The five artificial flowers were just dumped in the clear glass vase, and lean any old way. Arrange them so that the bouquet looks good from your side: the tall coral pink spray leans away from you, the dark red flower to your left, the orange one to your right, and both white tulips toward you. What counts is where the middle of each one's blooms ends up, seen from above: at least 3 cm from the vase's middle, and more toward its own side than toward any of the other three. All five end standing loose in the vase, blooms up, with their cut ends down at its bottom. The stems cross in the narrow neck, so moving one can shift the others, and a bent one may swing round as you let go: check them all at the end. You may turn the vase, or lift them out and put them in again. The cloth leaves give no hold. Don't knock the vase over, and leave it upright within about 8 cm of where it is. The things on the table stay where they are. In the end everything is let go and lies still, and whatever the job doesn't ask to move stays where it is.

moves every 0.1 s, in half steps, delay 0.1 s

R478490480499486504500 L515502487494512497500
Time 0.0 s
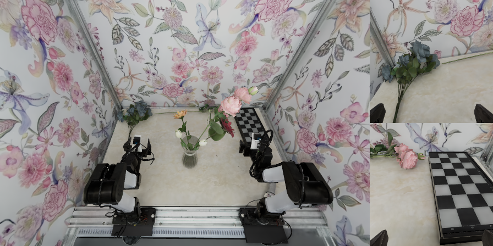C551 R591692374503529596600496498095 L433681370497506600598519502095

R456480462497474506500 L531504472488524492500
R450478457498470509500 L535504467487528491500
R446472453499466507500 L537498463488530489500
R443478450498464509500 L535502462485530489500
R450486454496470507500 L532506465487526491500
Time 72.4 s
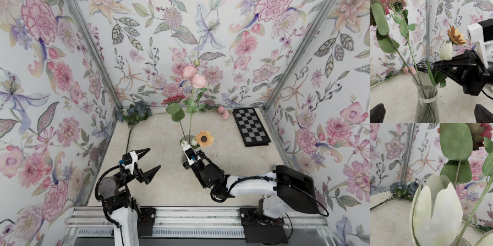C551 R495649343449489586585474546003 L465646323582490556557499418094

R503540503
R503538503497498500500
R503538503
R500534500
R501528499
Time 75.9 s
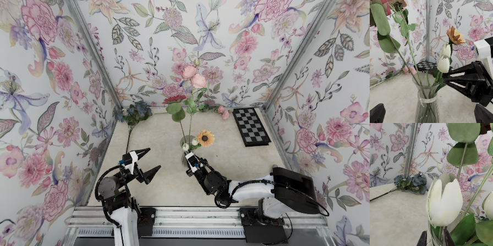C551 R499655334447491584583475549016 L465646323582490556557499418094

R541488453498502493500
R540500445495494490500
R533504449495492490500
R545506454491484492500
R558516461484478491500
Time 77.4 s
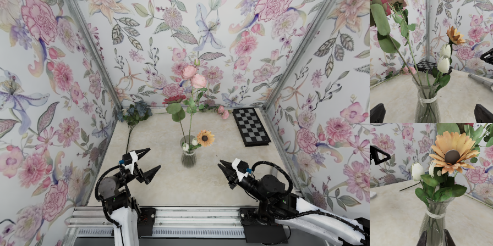C551 R535651322424502565564491576016 L465646323582490556557499418094

R519490482490472502500
R512482478493472505500
R512478481496472504500
R519472491497480506500
R516470488500482506500
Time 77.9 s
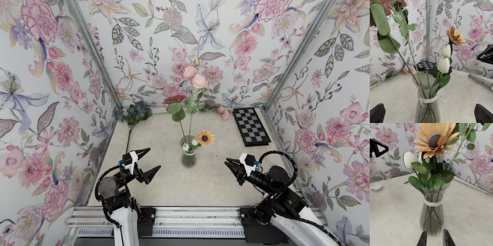C551 R542652325421507560560497580016 L465646323582490556557499418094

R505474483502480504500
R504478487500484503500
R507480493500488503500
R508480497501490501500
R510480498501492501500
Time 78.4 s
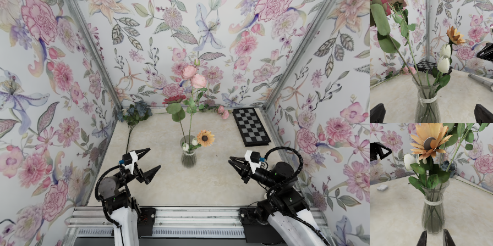C551 R544651325417507555556500583016 L465646323582490556557499418094

R507478498503492500500
R503478494506492500500
R500480492506494500500
R498480493508496500500
R501480496508498500500
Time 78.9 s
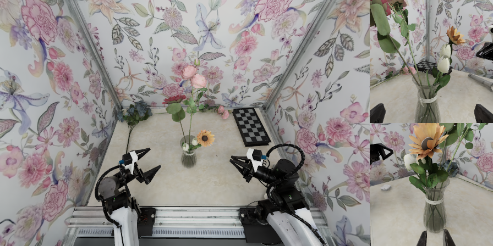C551 R545651325416508553553503585016 L465646323582490556557499418094

R501482496508498500500
R503482497508500500500
R501482499507500498500
R501484499506500500500
R501492499
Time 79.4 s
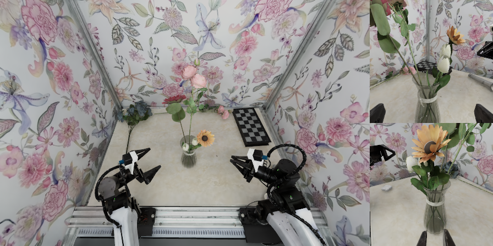C551 R545648324415506552552500585016 L465646323582490556557499418094

hold
hold
hold
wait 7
R500504500 L495486517504504498460
R499504501 L490472534507508495460
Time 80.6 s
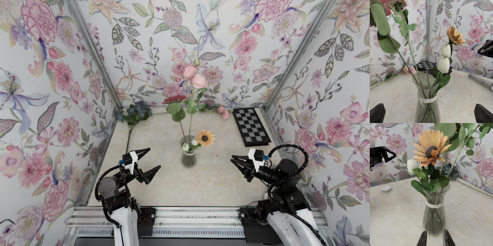C551 R545648324415506552552499585016 L465646323582490556557500418077

R499504501 L487470561498510490460
R499504501 L489468571495512487470
L498460547507510493479
L499454551505508491493
L504458558501510487500
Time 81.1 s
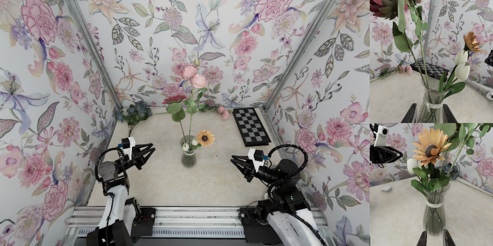C551 R545648324415506552552500585016 L461646337584490552551483415027

L506456565497510486500
L510464577489510482500
L517468579485512481500
L523462573489512482500
L529466575485512481500
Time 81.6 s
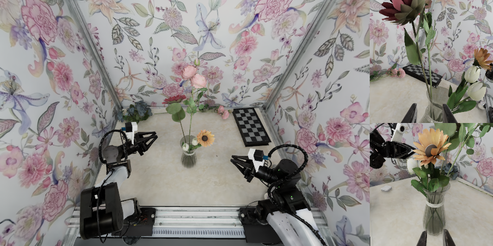C551 R545648324415506552552500585016 L464641353589486544539469413027

L536468574484512479500
L540468569482512481500
L548470566484512482500
L555472561485512484500
L553478554485510486500
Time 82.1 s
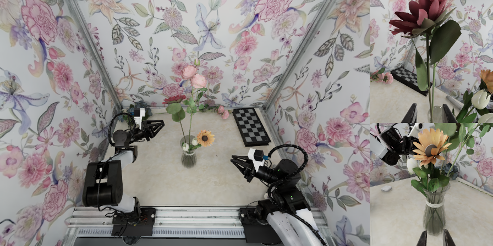C551 R545648324415506552552500585016 L472637364591482537527458413027

L553488543488506489500
L548492533490502493500
L548494528494502495500
L536496525496500496500
L529498524
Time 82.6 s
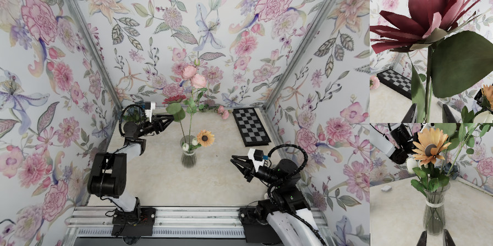C551 R545649324415506552552500585016 L484634370593480531518452414027

L525500520
L525498517
L523498516
L520500516
L520500516
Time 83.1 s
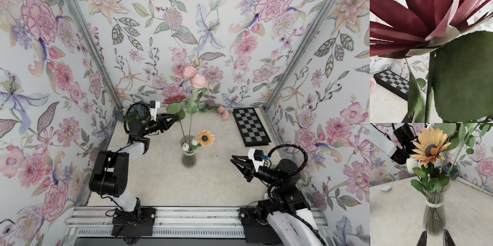C551 R545649324415506552552500585016 L488634371593480532518451415027

L520500516
L516500515
L510500512
L506500511
L505498510
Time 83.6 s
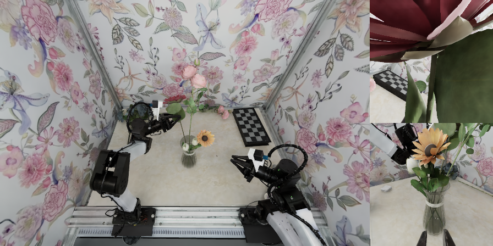C551 R545649324415506552553500585016 L490635372592480532519451415027

L505498510
L505498510
L505498507
L502500504
hold
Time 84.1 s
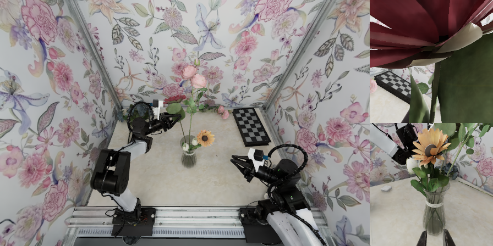C551 R545648325415506552553500585016 L491634373592480533520451415027

hold
hold
L500500500500502500495
L500500500500502500495
L500500500500502500493
L500500497500502500493
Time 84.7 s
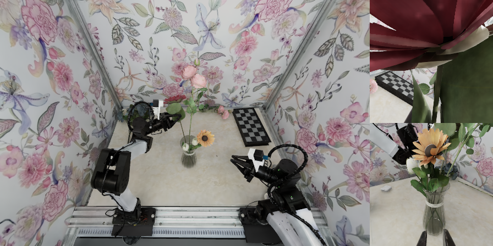C551 R545648325415506552553500585016 L491635374592480533520451415022

L500498497500502500493
L501498496500502500493
L500498497500502500494
L500500497500502500495
L500500497500502500495
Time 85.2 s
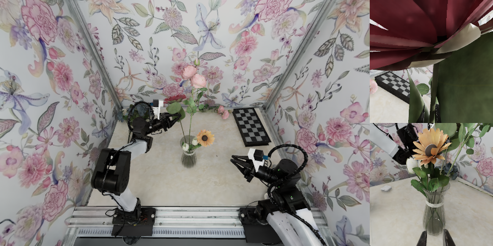C551 R545648325415506552553500585016 L491634374592480533520452415010

L500500497500500500495
L500502500499500499495
hold
hold
hold
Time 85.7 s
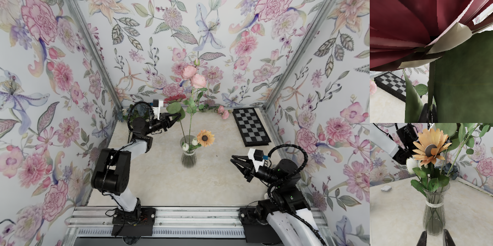C551 R545648324415506552553500585016 L491634373592479532519453414003

hold
L493480507493500502506
L488458513487502502500
L480426519487502502500
L472400518493502502500
L467384516
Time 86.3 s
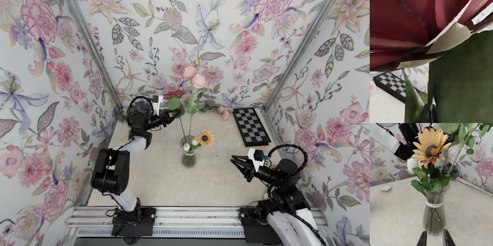C551 R545648324415506552553500585016 L490629377593481532518448416002

L465378511
L468380506503498503500
L469382501506496503500
L480420492504496501500
L487454488
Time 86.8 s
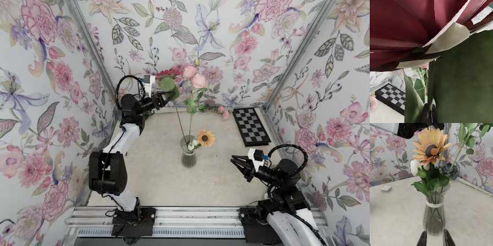C551 R545648324415506552553500585016 L484604382592479533520452415003

L492484488
L494490489
L492486488
L494486486
L494484486506500503500
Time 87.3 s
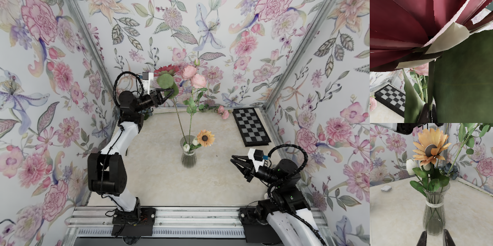C551 R545648324415506552553500585016 L483604382592480534520449416003

L497486486506500503500
L500492492
hold
hold
hold
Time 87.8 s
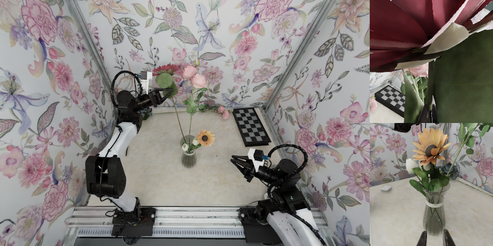C551 R545648324415506552553500585016 L483602380592480534520451415003

hold
hold
hold
L492492506496488502500
L482486511490474505500
